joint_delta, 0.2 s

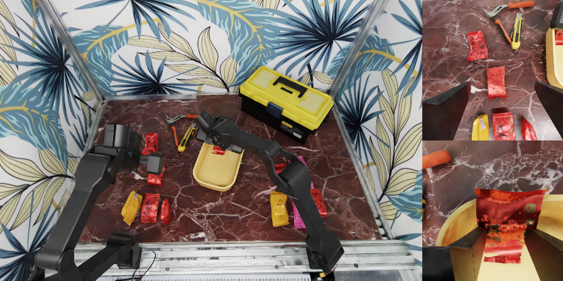R joints 42 133 107 -43 23 57, 436 1 48, 51 -7 -86, -31 -95 -10, 36. L joints -9 60 58 -53 0 1, 269 264 202, 56 -9 -82, -17 -99 -1, 76. Camera -109 24 869, 55 2 -83, 0 -100 -2

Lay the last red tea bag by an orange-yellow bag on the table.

R499499515484499498464 L500500500500500500501
